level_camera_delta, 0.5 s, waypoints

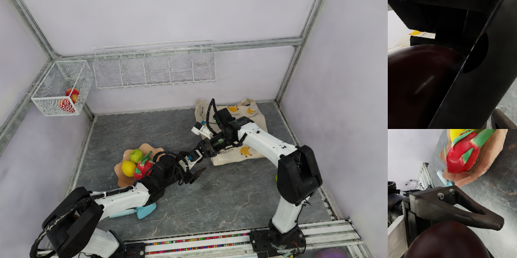R -13 678 408, -83 49 -26, 33 81 49, 52. L -7 719 408, 71 33 62, 57 24 -78, 76. Camera 873, -2 78 63, 100 3 0

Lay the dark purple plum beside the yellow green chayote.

R508511500499503492494 L483473487507500494500
